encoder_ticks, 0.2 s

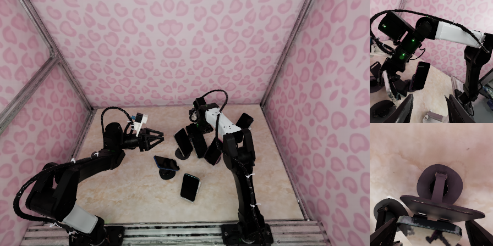R joints 18 131 115 -60 -8 -4, 469 -122 69, 16 21 -96, 42 -90 -13, 90. L joints -17 91 46 45 64 -30, 329 44 248, 16 -99 -1, -85 -14 50, 43. Camera -120 -64 882, 64 1 -77, -1 -100 -2
2255,3540,3354,1363,1954,1997,90,1852,3086,2568,2564,2775,1711,43

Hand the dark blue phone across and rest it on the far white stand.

2256,3541,3356,1360,1958,1997,82,1852,3086,2568,2564,2775,1711,44
